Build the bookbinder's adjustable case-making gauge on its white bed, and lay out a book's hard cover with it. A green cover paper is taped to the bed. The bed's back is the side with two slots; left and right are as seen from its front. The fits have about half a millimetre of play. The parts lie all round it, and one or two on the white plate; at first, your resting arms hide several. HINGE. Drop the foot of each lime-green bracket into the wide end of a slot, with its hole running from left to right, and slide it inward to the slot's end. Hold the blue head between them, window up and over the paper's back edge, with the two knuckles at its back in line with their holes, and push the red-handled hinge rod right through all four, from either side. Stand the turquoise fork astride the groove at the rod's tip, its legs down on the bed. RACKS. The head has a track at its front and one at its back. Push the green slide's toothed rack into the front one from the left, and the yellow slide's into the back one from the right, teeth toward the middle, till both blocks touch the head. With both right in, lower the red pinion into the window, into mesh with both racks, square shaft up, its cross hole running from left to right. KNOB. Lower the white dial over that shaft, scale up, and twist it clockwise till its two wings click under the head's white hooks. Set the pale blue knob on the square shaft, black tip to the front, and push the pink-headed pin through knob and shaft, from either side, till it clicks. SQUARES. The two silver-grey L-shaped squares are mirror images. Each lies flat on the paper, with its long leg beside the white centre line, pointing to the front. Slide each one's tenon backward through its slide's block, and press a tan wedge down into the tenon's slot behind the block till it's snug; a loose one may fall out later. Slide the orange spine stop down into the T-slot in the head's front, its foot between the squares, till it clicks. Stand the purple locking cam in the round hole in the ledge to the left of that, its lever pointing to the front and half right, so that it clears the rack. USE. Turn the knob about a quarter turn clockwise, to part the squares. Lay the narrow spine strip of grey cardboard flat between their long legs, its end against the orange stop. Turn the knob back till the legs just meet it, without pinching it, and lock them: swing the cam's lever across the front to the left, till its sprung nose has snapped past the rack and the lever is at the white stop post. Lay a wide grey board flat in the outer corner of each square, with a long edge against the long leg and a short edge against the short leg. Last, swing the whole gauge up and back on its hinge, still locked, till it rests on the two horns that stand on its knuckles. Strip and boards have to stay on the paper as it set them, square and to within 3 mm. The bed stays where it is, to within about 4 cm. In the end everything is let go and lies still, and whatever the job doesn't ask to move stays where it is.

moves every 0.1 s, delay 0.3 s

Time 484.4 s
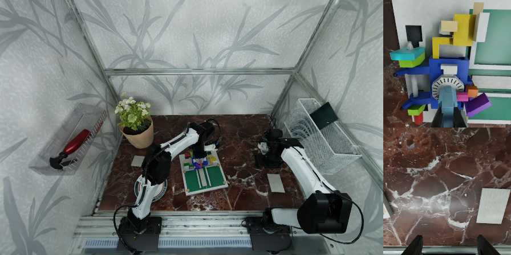C549 R592688347500599515600500501059 L512702368508600504527502404010

L501500502501473499491
L501500502501474499491
L501500502502473499491
L500500502502473499491
L501500502502471499491
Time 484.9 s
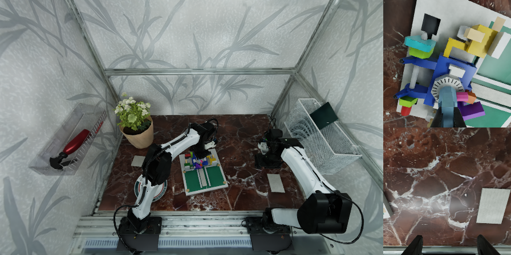C549 R592688347500599515600500501059 L512702368506600506556501417010

L501501501501469499491
L502501501501476499491
L503501501501484499491
L502501501501491499491
L502501501501495499491
